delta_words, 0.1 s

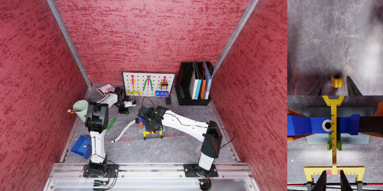R 70 745 332, -1 98 18, 99 -1 11, 22. L -124 854 535, 37 92 9, 23 1 -97, 41. Camera 879, 1 77 63, 100 -2 0

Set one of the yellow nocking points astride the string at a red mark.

R right 2 up 6 away 1 tipaway 1 tipleft 1 open 1 L right 2 down 6 near 4 tipnear 1
